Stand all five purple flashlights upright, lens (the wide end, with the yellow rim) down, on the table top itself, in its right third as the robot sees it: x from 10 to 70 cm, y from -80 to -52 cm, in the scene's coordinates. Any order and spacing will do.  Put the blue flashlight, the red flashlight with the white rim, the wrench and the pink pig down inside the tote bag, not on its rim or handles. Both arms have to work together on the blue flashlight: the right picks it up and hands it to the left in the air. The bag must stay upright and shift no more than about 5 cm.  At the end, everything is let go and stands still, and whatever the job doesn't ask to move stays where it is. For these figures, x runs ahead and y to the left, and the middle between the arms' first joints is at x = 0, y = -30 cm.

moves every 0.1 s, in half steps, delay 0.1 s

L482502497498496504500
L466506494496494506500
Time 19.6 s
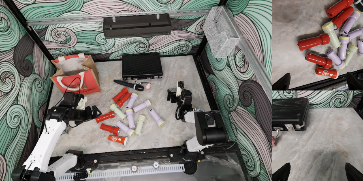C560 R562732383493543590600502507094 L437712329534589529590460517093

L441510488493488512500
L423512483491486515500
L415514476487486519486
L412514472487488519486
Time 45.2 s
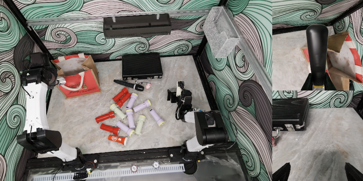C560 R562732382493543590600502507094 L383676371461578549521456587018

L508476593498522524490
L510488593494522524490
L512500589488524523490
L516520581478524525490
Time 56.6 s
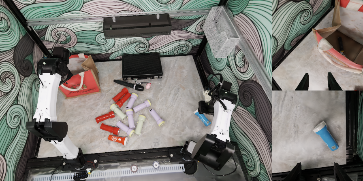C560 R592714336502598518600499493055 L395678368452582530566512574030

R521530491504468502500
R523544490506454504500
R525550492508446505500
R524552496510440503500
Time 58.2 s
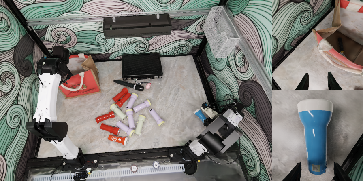C560 R607743330488597523585498552055 L394677368451582531566512574030

R488524503502498506500
R486526503501498508500
R484530501501498508500
R482532499499498510500
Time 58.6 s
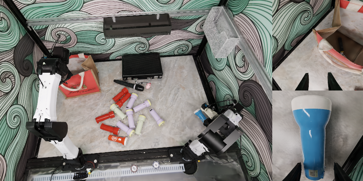C560 R608745330489596524585496552055 L394677368451582531566512574030

R484524499501498508500
R484518501501498508500
R484512499501498508500
R482512499499498510500
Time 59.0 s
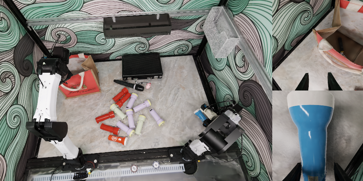C560 R608748330490596525585496552055 L394677368451582531566512574030

R482512499499498510500
R482512499499498510500
R484510497499498508500
R488506497500498506500
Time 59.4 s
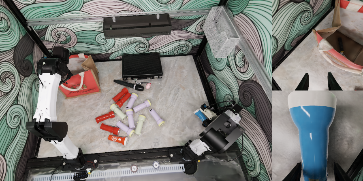C560 R607748330487596524585498552055 L394677368451582531566512574030

R492502499
R496502500
R496500498
hold
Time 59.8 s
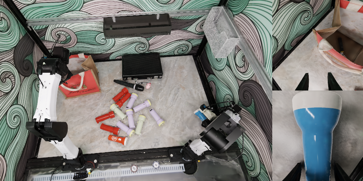C560 R606749330486596525585499553055 L394677368451582531566512574030

hold
R498500498500500500460
R498500498500500500460
R498500500500500500464
R500500498500500500463
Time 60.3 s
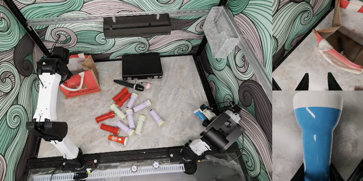C560 R606749330485596525585499553038 L394677368451582531566512574030

R500500498500500500463
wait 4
R500482500
R498464498
R496438500
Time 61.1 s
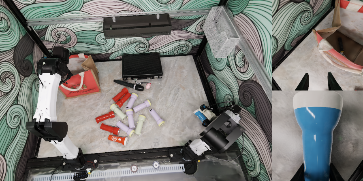C560 R605749330484596524585501553038 L394677368451582531566512574030

R499414508
R483408515502504500490
R459416513497508508490
R431436511493510516490
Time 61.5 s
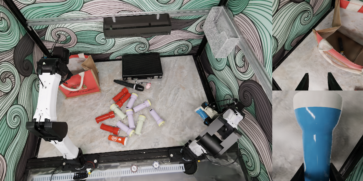C560 R604739330485596524585500553038 L394677368451582531566512574030

R419446510493514520490
R415454514495516520490
R415454518497518520490
R414458520497520520490
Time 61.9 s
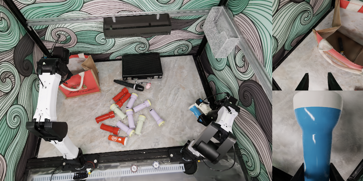C560 R591732331477595520585510551038 L394677368451582531566512574031

R414462520494520522490
R412464520494522522490 L516506497501506492500
R412466520496522522490 L533510492501510486500
R412466522496522522490 L559518488504520474500
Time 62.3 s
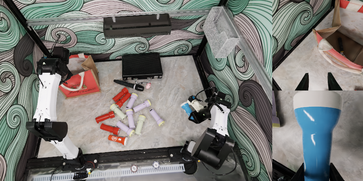C560 R577729332469594517586520547038 L395678368452582530566511574031

R412466520496522524490 L581520482507526464500
R410470520494522526490 L597516483511530457500
R410470520494522526490 L603512485513532453500
R408468522496522526490 L605516489513534451508
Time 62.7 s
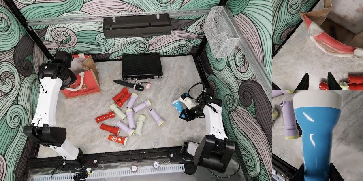C560 R563725334461591515586530541038 L405682365468588534574501567031

R408468526496522524490 L607520489511536451508
R408466528498522526490 L609518492511536451510
R410466530498522526490 L611514492513536451506
R410464532500520526490 L611512492514536449508
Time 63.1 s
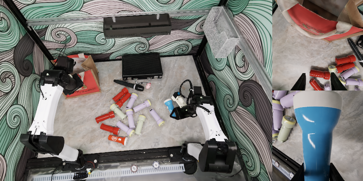C560 R549723333452587511584541534038 L418686361493592539581482556042

R407464534500520526490 L613510490514538449506
R405462535500520528490 L613508490516538449509
R403460537502520528490 L613506490516538449506
R403458537502520530490 L613504488516538447508
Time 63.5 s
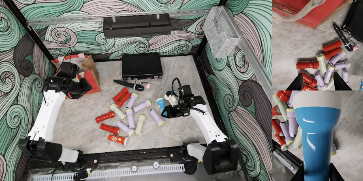C560 R535720334445583509582551527038 L432690358518590540582464544052

R401456537502518530490 L613500490516538447506
R401456537500518530490 L613498488516538447505
R399456539500516530490 L613494488516540445500
R397454541500516532490 L611492486516538445500
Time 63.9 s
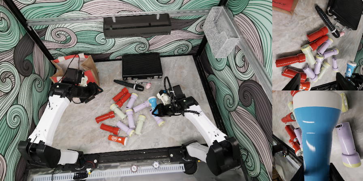C560 R522718335437577509577561519038 L447695355543582537578445531059

R395448543502516532490 L609490484516538445500
R391444542504516534490 L606486481516536445500
R389438544504516534490 L601482483516536445500
R389434544505516536490 L587478486515532451500
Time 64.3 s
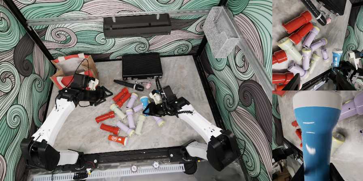C560 R508716335431572507572569511038 L461699352565570529568429519060

R394432547508516535490 L573472487515528459500
R413430546512514531490 L553472492514520467500
R423430547514514529490 L535476492510514477500
R431432545514514527490 L523482494507510482500
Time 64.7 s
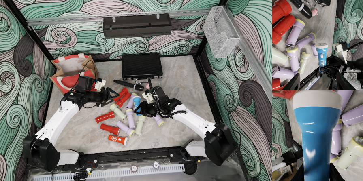C560 R497715336425566507566575503038 L469698351577558525558419510060

R433434541514512525490 L517482493507510486500
R439436540516510523490 L515486491505508488500
R447438540517508521490 L513488491505508490500
R451440539519508521490 L513490491505508490500
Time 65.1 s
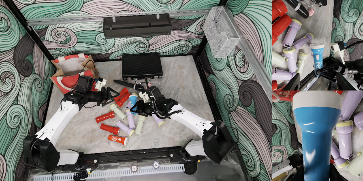C560 R491713337422562508562578499038 L470697351579556525556417508060

R453442537519508521490 L511490491505506492500
R452442533519506519490 L507490492502506494500
R454444533517506519490 L504490496
R454444533517506519490 L502492498
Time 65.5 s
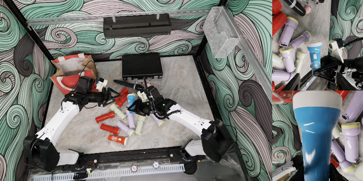C560 R488712338420560509560580498038 L472697350582553523553415506060

R460444533519506519490 L500494502
R464442534519506517490 L498496502
R468442532519504517490 L498496502
R470446530519504515490
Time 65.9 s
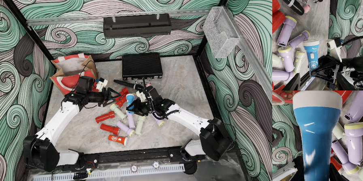C560 R486712338420559509559581496038 L472696350582552522552415506060

R470446530519504515490
R470446530519504515490
R474452526519502513490
R483464521515502511490
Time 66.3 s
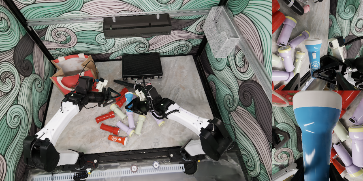C560 R484709340418556512556583498038 L472696350582552522552415505060

R489482513510502507490
R496492506
R498498502
hold
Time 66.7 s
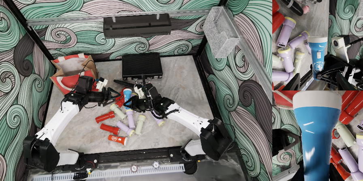C560 R482705342416552516553585502038 L472696350582552523552415505060

hold
hold
R502504498
R502504498
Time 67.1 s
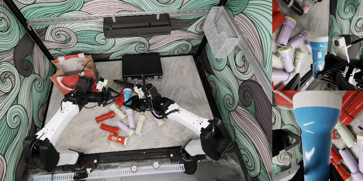C560 R482705342416552516553585503038 L472696350582552522552415505060

R500504498
R500502498
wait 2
R500504498 L514508507
L527516514
L540524525498500500500
L548532533
L544536537494498500500
L538530531
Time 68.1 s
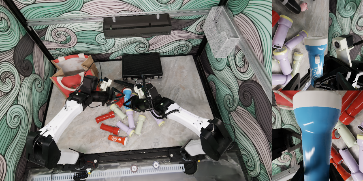C560 R482705342416552516553585503038 L478698351583553520553415504060

L530524526
L527520522
L525522522
L517522519
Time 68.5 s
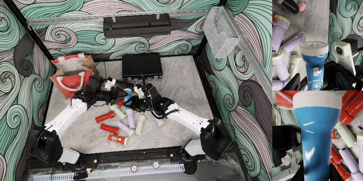C560 R482705342416552516553585503038 L482700353583552520552415504060

L517524517
L515524515
L519526515
L519528515
